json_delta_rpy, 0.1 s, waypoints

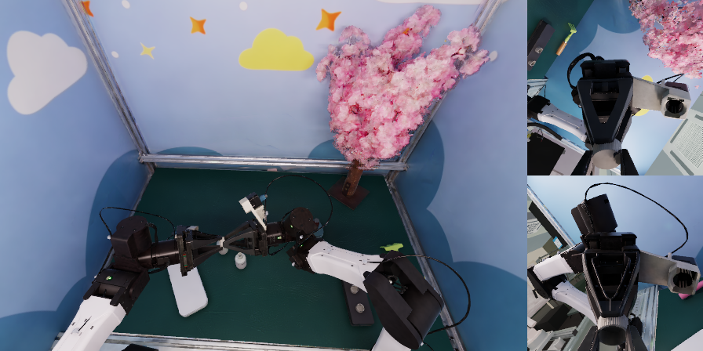R 234 87 308, -26 96 13, 76 28 -58, 21. L 228 110 314, 27 -95 -14, 59 5 81, 22. Camera -56 -1 860, 68 0 -73, -1 -100 0

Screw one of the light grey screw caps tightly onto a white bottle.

{"right": {"position": {"x": 0.7, "y": -3.9, "z": -1.4}, "rotation": {"roll": -0.2, "pitch": 0.5, "yaw": 0.0}, "grip": 0.56}, "left": {"position": {"x": 0.0, "y": 0.1, "z": 0.0}, "rotation": {"roll": -0.1, "pitch": 0.0, "yaw": 0.1}, "grip": 0.00}}
